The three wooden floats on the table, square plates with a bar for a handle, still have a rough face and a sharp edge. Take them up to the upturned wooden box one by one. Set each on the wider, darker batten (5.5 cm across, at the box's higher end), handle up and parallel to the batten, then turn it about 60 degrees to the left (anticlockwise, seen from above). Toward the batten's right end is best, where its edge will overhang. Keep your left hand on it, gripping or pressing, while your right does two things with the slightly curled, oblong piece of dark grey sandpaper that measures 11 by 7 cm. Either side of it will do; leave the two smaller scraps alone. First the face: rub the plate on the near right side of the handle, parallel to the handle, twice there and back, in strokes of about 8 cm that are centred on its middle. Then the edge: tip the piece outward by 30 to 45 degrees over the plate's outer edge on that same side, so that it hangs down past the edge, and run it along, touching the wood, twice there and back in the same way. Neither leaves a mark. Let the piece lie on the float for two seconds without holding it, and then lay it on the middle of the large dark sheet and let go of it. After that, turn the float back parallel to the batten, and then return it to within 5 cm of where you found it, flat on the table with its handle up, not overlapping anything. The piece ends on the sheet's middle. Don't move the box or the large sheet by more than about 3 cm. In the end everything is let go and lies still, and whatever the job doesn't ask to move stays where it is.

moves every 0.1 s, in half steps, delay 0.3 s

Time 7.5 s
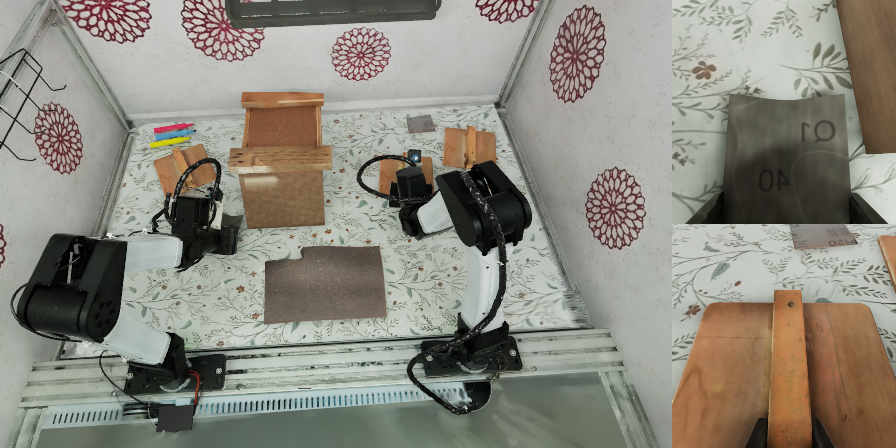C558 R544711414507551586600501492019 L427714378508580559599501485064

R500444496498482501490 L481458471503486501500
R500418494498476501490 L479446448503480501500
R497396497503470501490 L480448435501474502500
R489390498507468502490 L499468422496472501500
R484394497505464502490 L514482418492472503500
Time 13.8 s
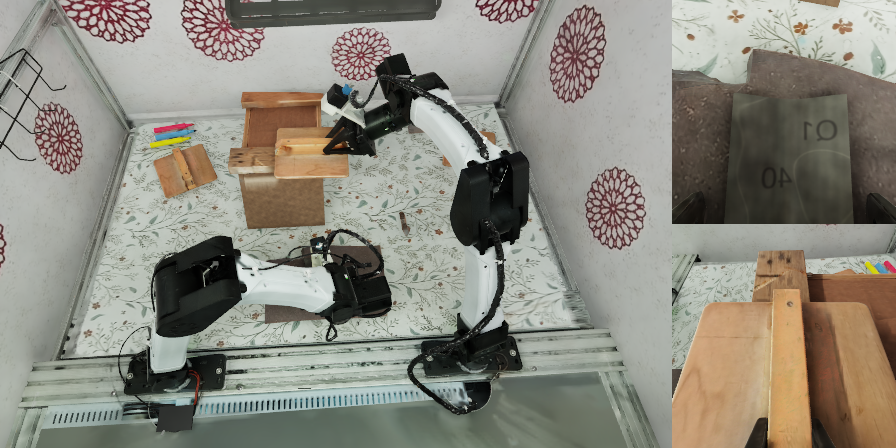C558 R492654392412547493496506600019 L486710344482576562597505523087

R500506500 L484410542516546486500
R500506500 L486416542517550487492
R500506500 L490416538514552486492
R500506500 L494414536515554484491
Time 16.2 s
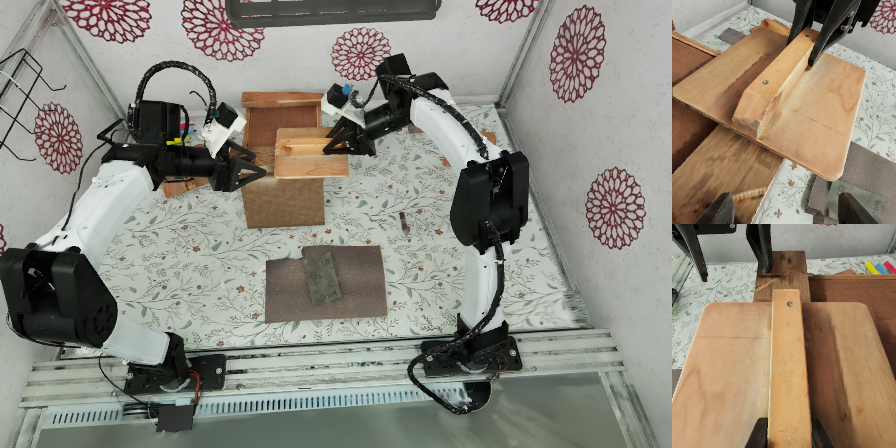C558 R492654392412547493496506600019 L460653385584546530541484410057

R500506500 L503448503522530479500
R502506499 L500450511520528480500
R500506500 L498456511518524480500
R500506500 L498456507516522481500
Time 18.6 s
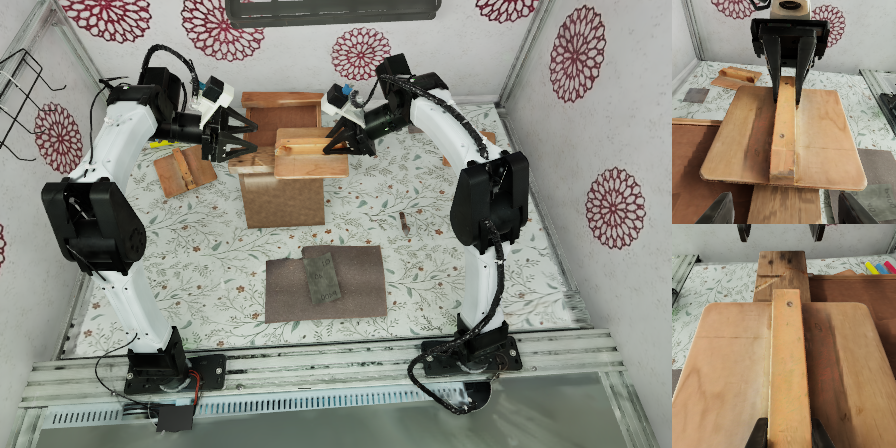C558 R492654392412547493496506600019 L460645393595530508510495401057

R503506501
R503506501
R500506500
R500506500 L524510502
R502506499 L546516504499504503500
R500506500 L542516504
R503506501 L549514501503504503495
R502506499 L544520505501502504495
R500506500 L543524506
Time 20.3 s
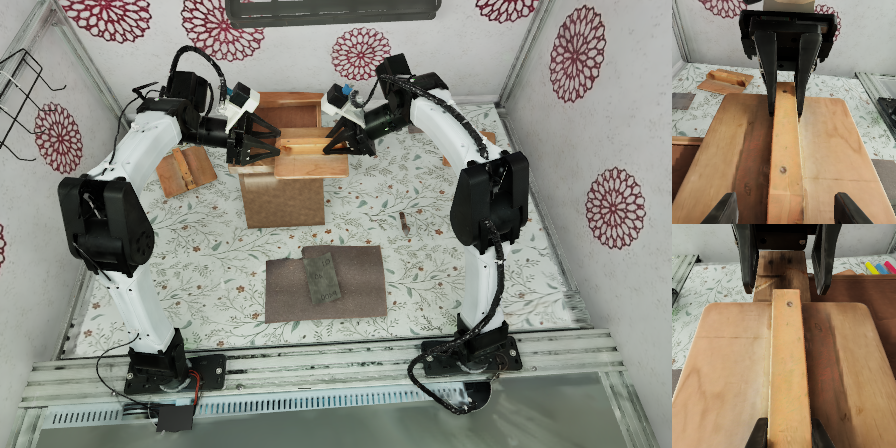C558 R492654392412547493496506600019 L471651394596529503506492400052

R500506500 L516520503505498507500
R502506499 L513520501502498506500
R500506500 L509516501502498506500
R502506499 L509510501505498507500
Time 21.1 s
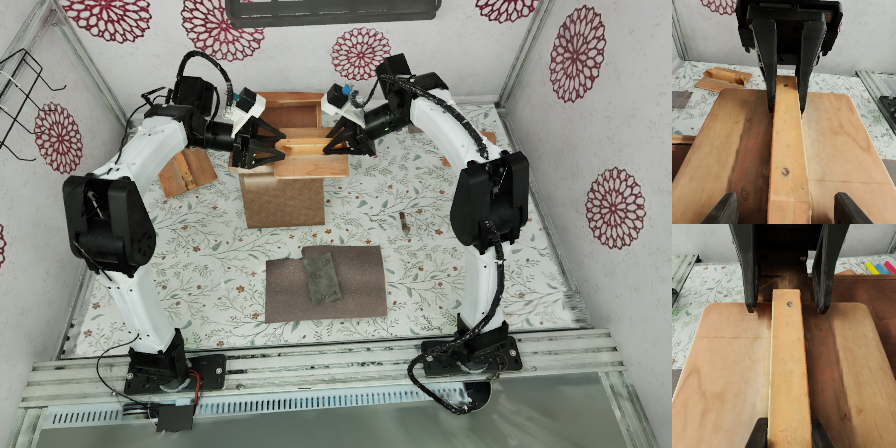C558 R492654392412547493496506600019 L473653394596529503505493400052

R502506499 L503504497
R500506500 L500504496
R500506500 L500504496
R503506501 L500504496
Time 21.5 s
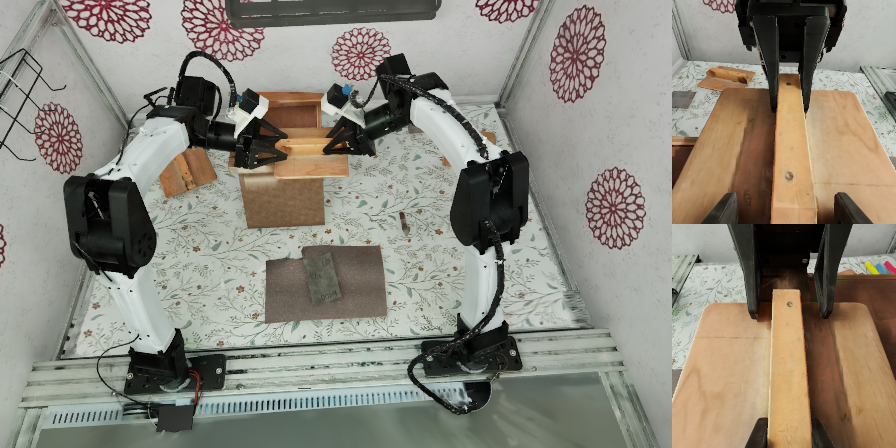C558 R492654392412547493496506600019 L474654395595531504506496400052

R502506499 L501502497
R503506501 L501502497
R503506501
R503506501
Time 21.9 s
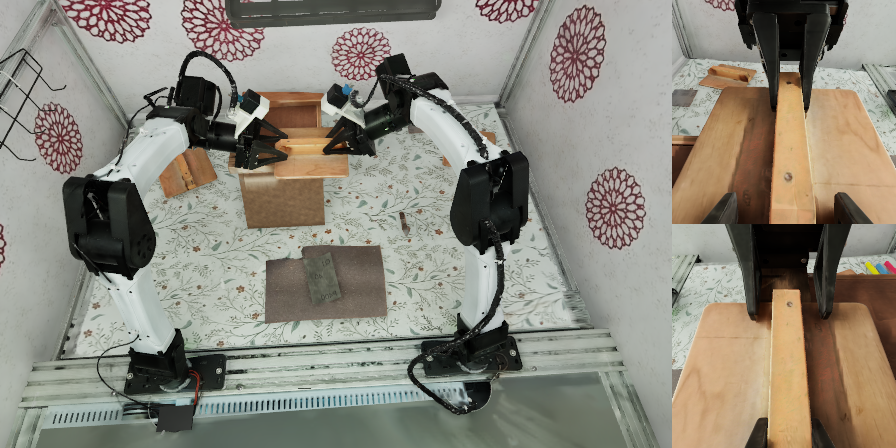C558 R492654392412547493496507600019 L474654394595532505506496400052

R500506500
R502506499
R503506501
R503506501
R503480508506502504490
R505456513515502512490
R505456513515502512490 L499502498497500499460
R505458513515502512490 L499502498497500499460
R505458513514502510490 L498500501499500498468
R505458513515502512490 L499500503499500498481
R505458513515502512490 L499500503502500499482
R505458513515502512490 L498500501502500499482
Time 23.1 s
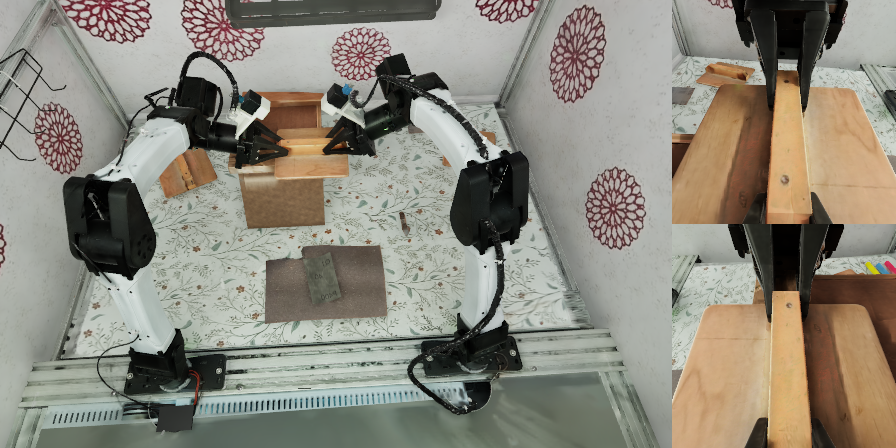C558 R492654392412547493496507600019 L474654394595532504506495400019

R505458513514502510536
R502460512514500510536
R502462510514500510528
R504468505510500505500
R504476500507500502500
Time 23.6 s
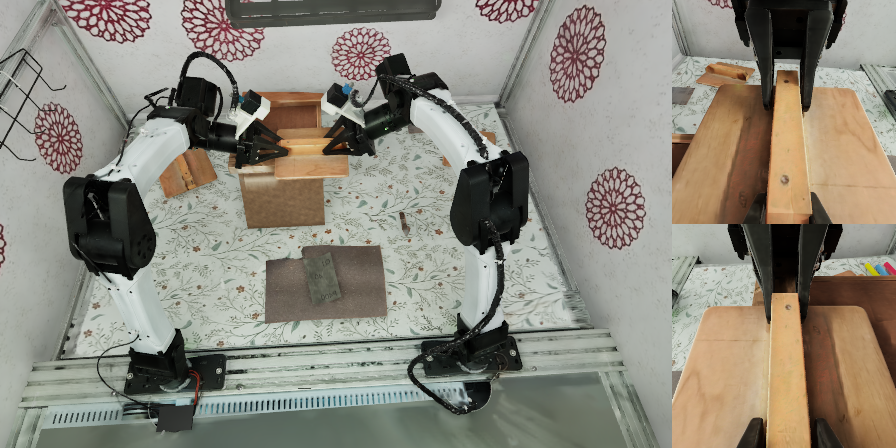C558 R491653393411545494496505600053 L474654394595532504506495400019

R503484497
R503494497
R522494496495510493500
R541488496489520487500
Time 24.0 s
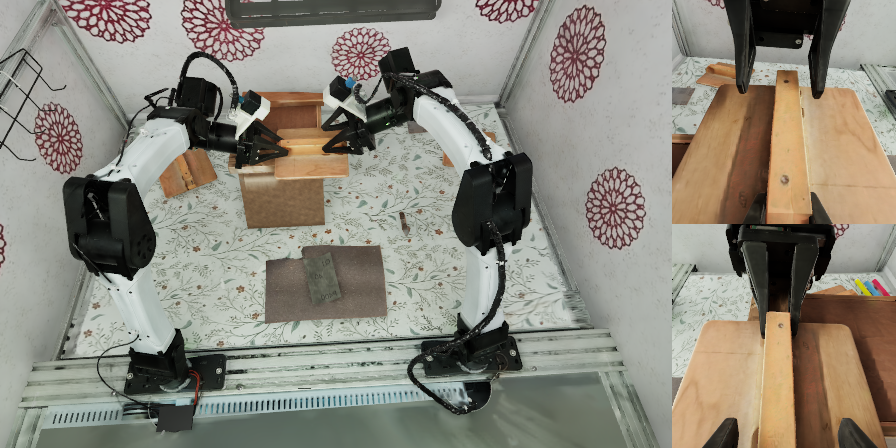C558 R492648394409542496496500600054 L474654394595532504506495400019

R558470496492526490500
R568460494495530491500
R558474496493526494500
R559504487488528490505
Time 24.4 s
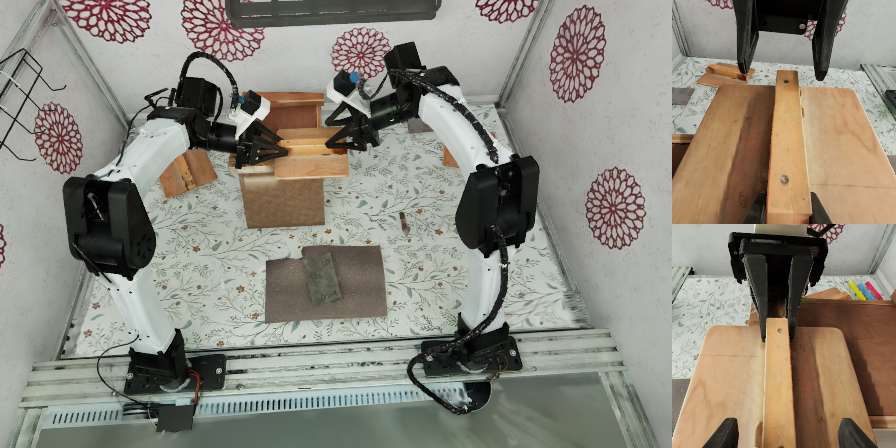C558 R496643394410543501501500600054 L474654394595532504506495400019

R560532478483530487505
R560556465482536485508
R556558462486538486505
R541562461491538486508
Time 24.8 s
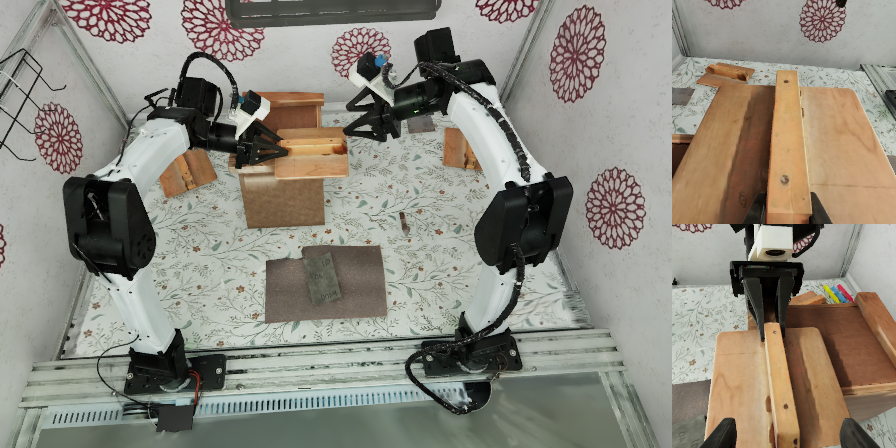C558 R506636390410543512514500599058 L474654394595532504506495400019

R531566467493540488505
R517576472493542488508 L500490500501492497490
R510582475494542489505 L499482498505484496490
R498580477494542489508 L501482491504468499490
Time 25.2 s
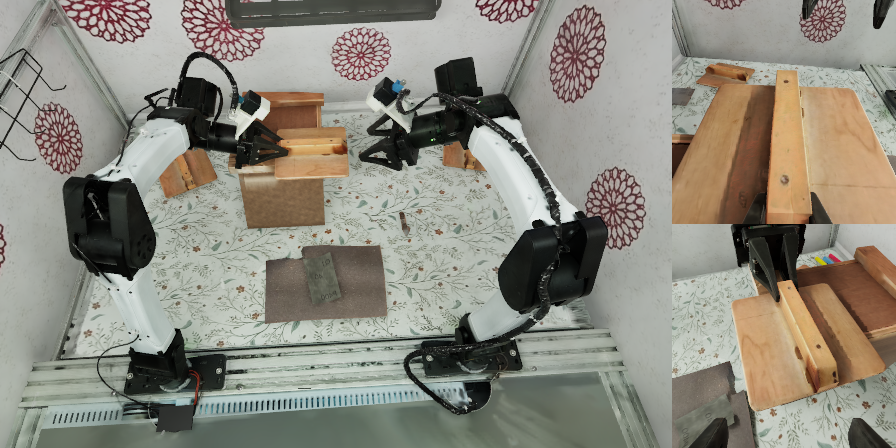C558 R513642379415548524530505595067 L474654394595532504506495400019

R495576481495544491505 L503482490503456503490
R490574485493546492507 L511482494503446503490
R488574485493550492505 L516480503503442503490
R483576489493552492508 L516482509504438500490
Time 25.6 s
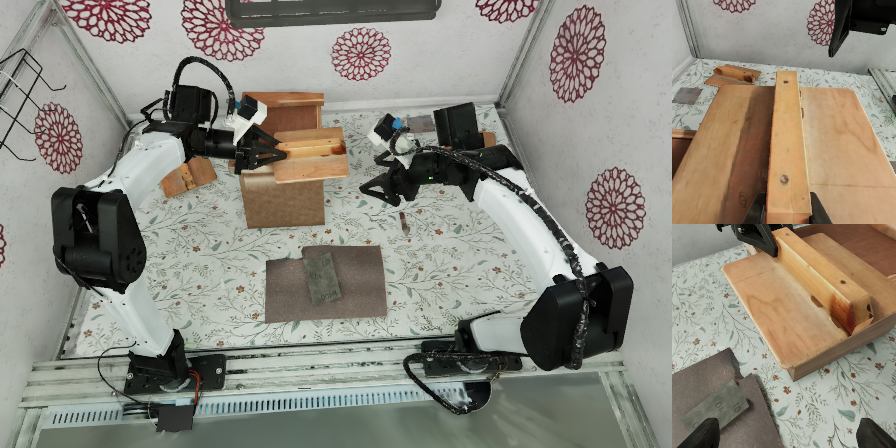C558 R513653368422553534544508589076 L473654390594531515517496401019

R481576490493554492506 L516482513504434500490
R481576494493556492500 L511482517504432499490
R482576498493556492500 L508480523504432500490
R493558509498550494500 L498482530504444499490
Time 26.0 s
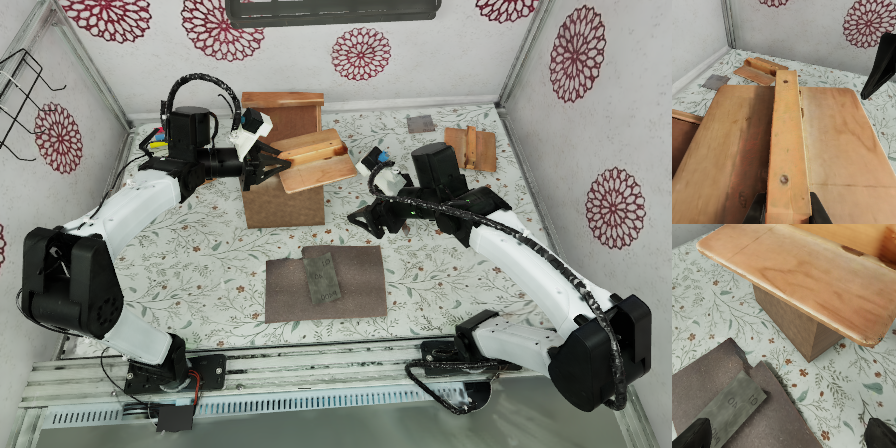C558 R508664359430559541558512581086 L476654384587534536540497408019

R491558510497550492500 L495482532506442498490
R488564507498550490500 L493482528506440498490
R484560504498542490500 L491482527506444500490
R485568501498546488500 L490482525506440498490
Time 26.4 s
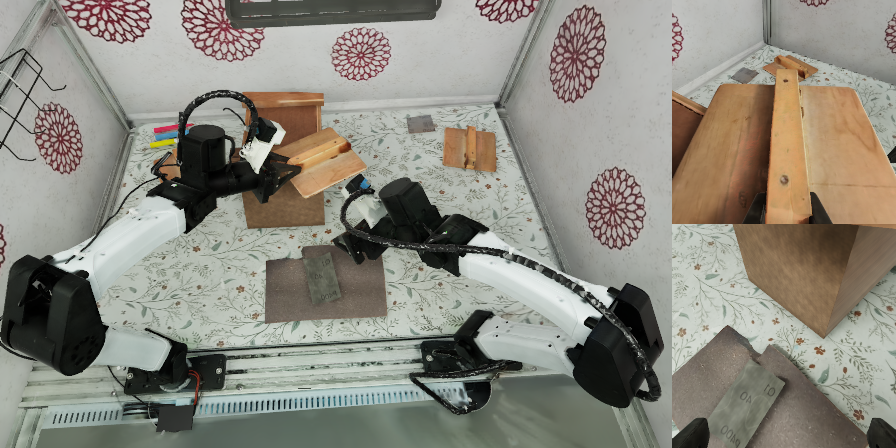C558 R504674354440564548571514569086 L479654382577536553558497418019

R484568502500550487500 L492482524506436498490
R485556506502544489500 L486482525506444498490
R484550508504544488500 L479484525506448500490
R482532515508544493500 L475486524504456500490
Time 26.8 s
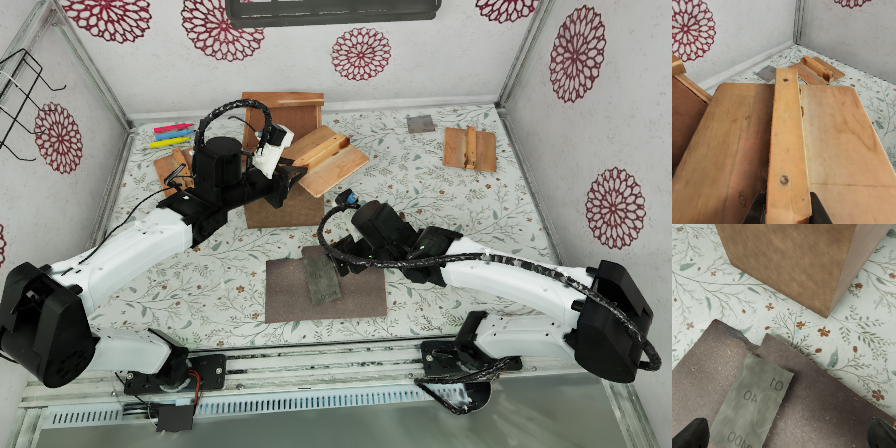C558 R499683349452571551580512558086 L482654381564537568573499432019

R475528513510540492500 L474488522504458500490
R485522512510532492500 L474488522504464500490
R493518515509530490500 L473488525504470500490
R495516517511528490500 L473488525504476500490
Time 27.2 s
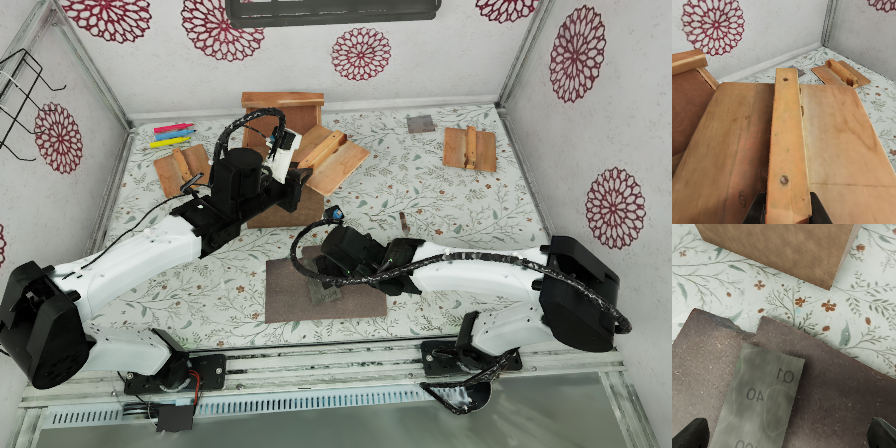C558 R493691347463575555588509546086 L483654380554537576582500443019

R492516514510526488500 L475488524504478500490
R498520511510522488500 L477488524503480501490
R502520512510520486500 L477488524503482501490
R502518512510520486500 L482488520503484501490
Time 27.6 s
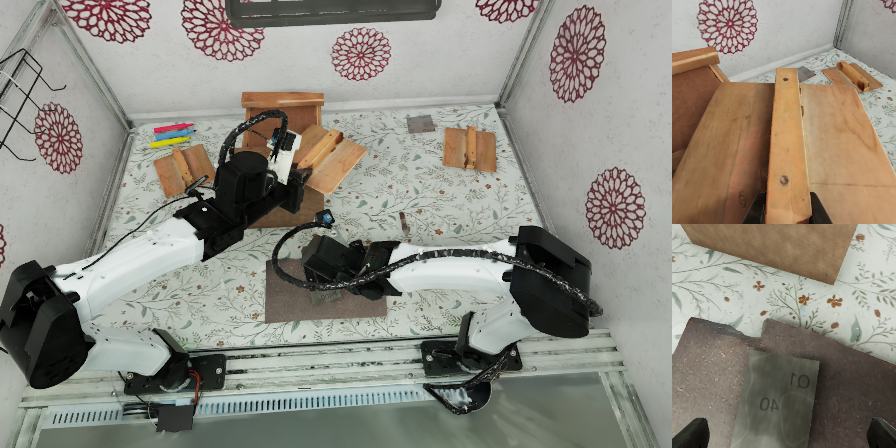C558 R490693347470576557592508538086 L483654381550537578584500446019

R500518511510518486500 L485488518504488500490
R502518510510516488500 L490488514504492500490
R509516512512514487500 L497488510
R513512512512512487500 L500488506
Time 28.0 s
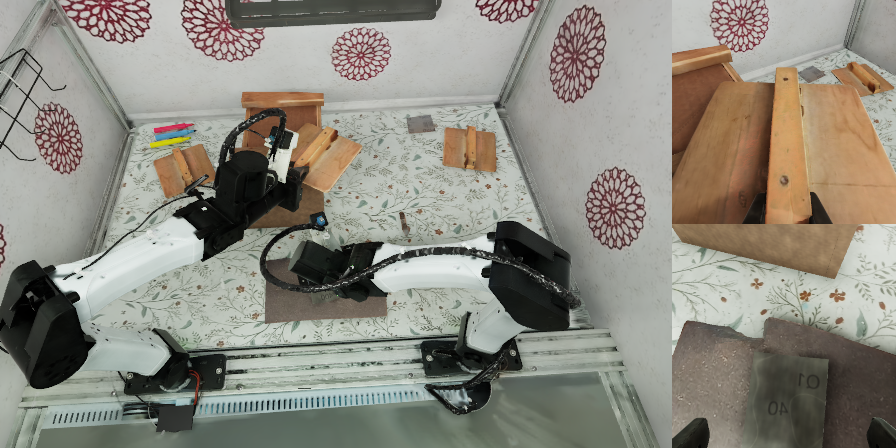C558 R487695346475578558594507532086 L480654382544538581588500452019

R512510515513510489500 L501488504
R512508515513508489500 L504488500
R511510513513506489500 L504490500
R511510513513506489500 L506490500
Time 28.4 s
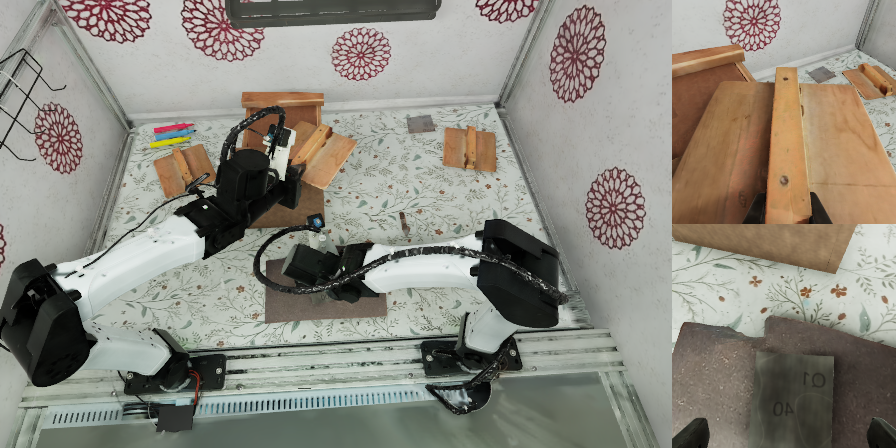C558 R487695346477578558595506529086 L479654383541538583589501455019

R510508511511506490500 L506490500
R509502512509504495500 L508490499
R505496509508504497500 L508490497
R502496506 L508490497
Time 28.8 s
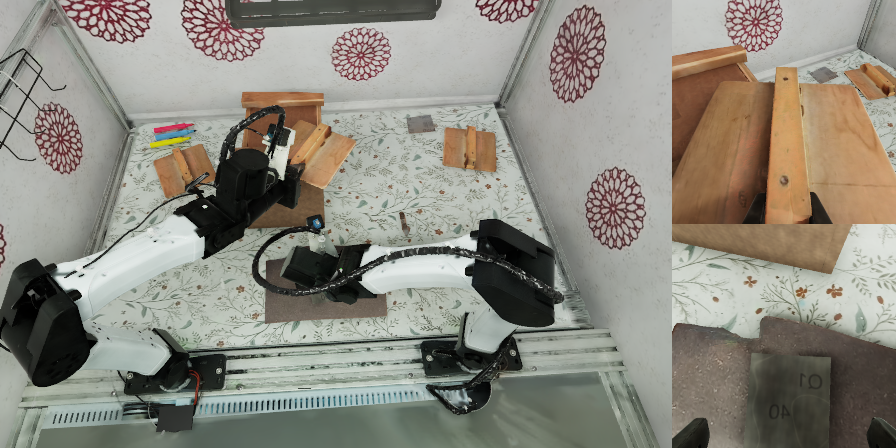C558 R488697347481577560596502528086 L479654384541538583589502455019

R501498504 L508490497
L508492497
L506492498
L506492498
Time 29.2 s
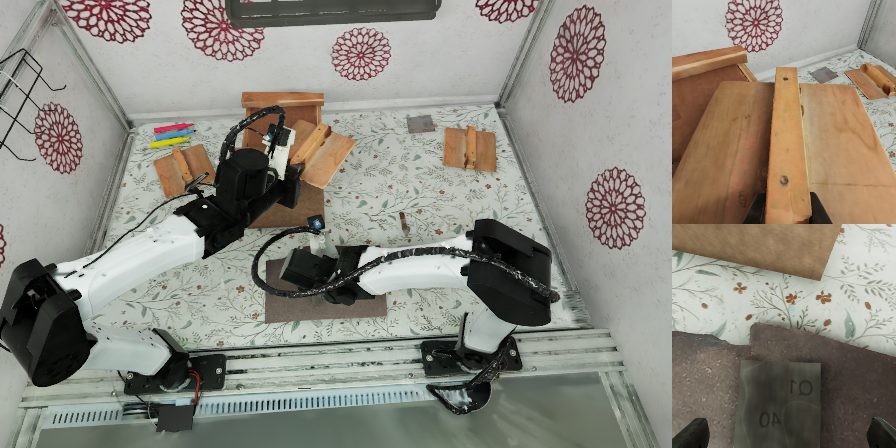C558 R488696348483575563597500526086 L479653384541538583589502455019

L506492498
L506492498
L504492500
L504492500
L503492501
L503494501
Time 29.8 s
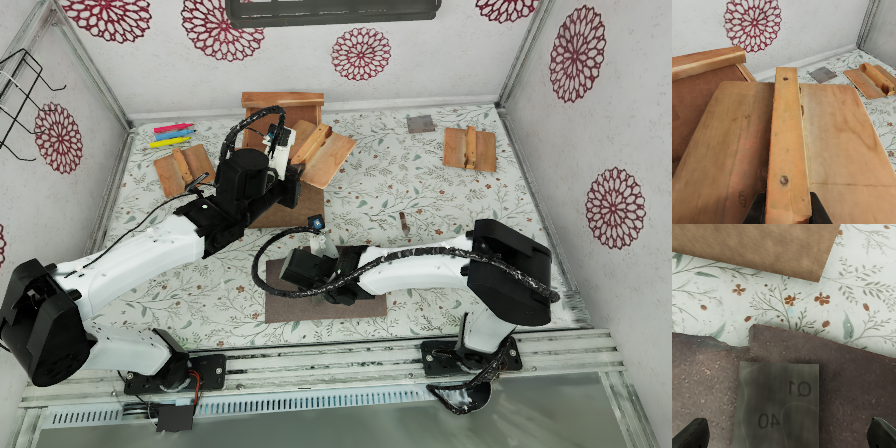C558 R488696348483575564597500526086 L479653383542538583589502454019

L502494499
hold
hold
hold
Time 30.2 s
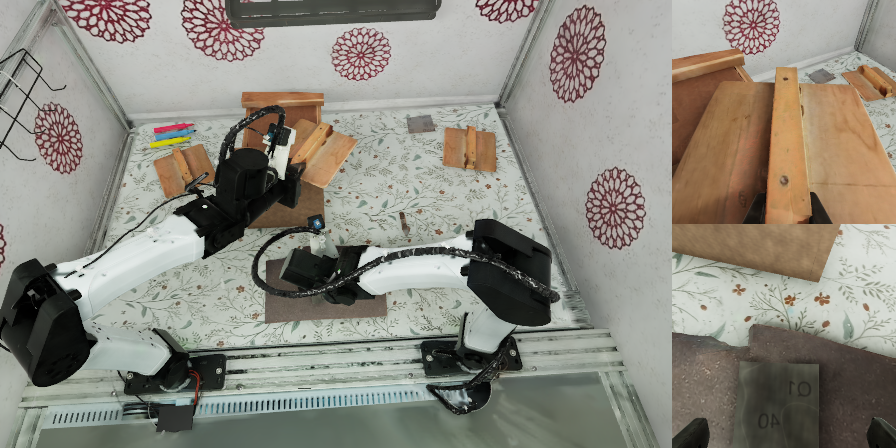C558 R488696348483575564597500526086 L479653384542537583589502454019

R491518510500502500500
R485534518501504502500
R483542523503506501500
R486524520503506503500
R490516519504506505500
R493512515505506507500
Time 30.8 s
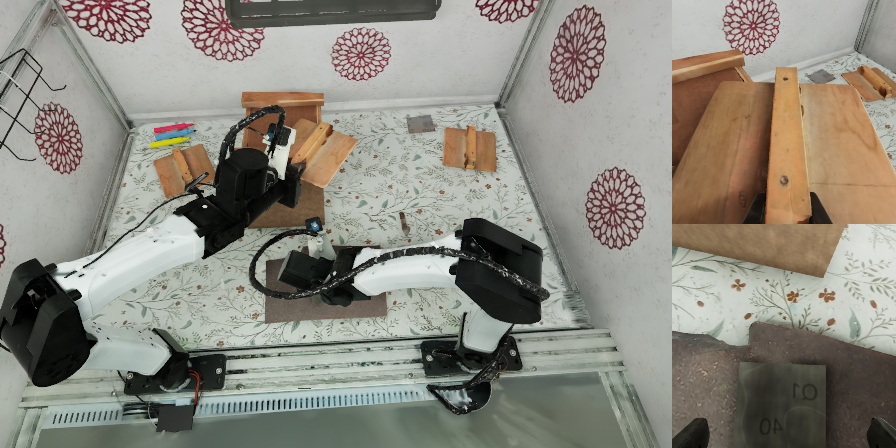C558 R487702349485576563597498526086 L479653384542537583589502454019

R495516515504506505500
R500518513503504503500
R505518513503504501500
R509518512
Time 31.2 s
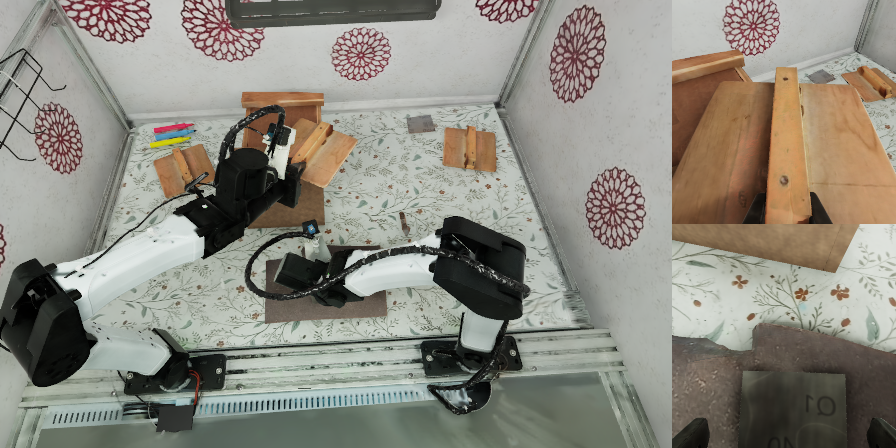C558 R485705350484575564597500525086 L479653384542536583589502454019

R512524510
R514526508501504497500
R515522507
R515516505
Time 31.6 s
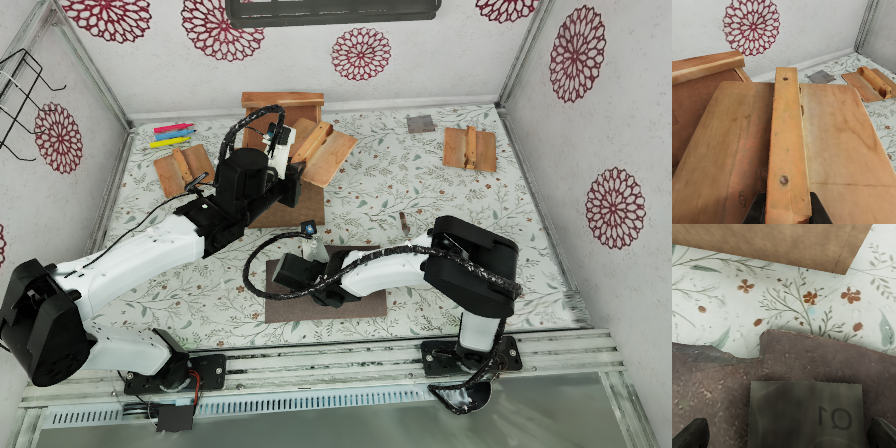C558 R483706351482575564597502524086 L479653384542536583589502454019

R517510506
R518510504
R519512506
R518512504
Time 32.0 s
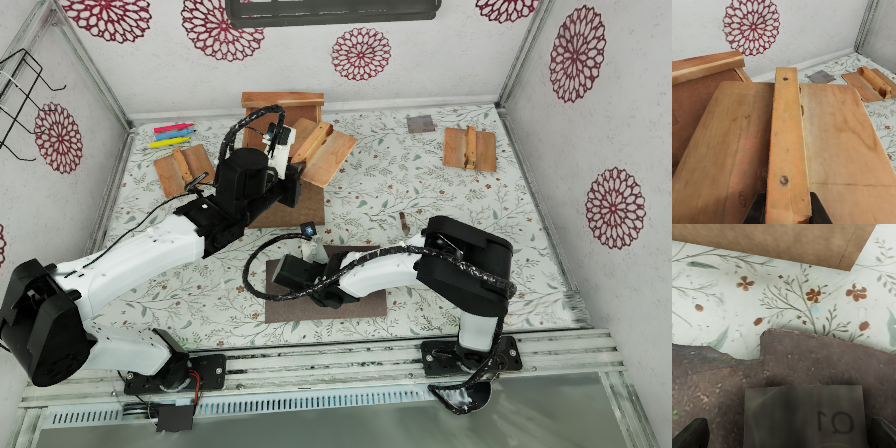C558 R483708351482575564597502524086 L479653384542536583589502454019

R517508505
R510504503
R505500502
hold
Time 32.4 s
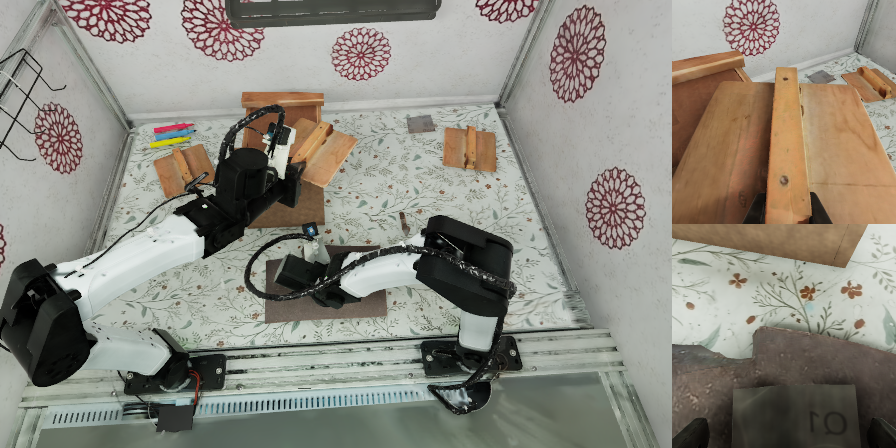C558 R484709352484575564597501524086 L479653384542536583589502454019

hold
hold
R500500500498500507500
R500500500497500514500
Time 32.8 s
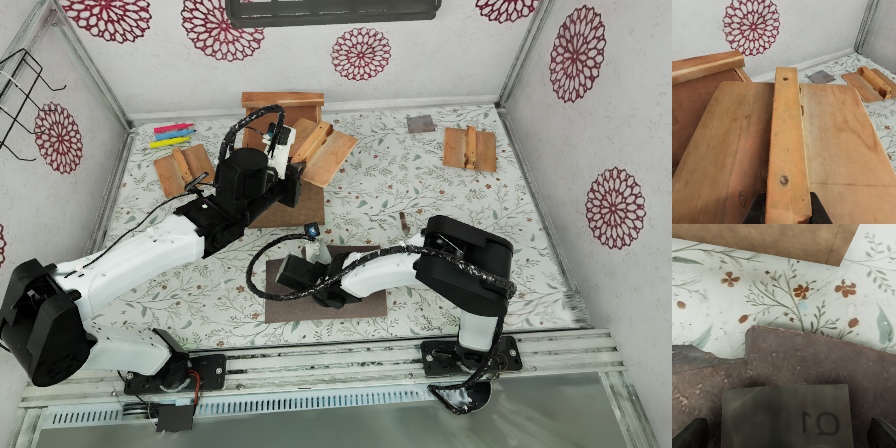C558 R485709352484575565597500523086 L479653384542536583589502454019

R497498499497500514471
R489490498497498514471
R487488494495496510484
R487486494497496510494
